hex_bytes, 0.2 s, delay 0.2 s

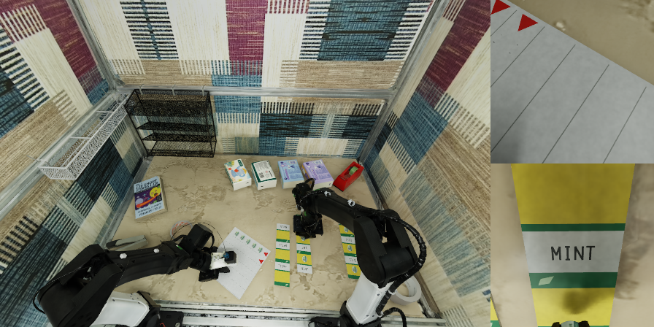R 220 804 383, 1 100 -3, 99 -2 -14, 12. L -75 818 263, 66 75 -2, -3 1 -100, 0. Camera 834, -1 72 69, 100 1 0

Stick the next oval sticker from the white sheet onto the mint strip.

8047FD836800800800EDF800800800800800800FFF
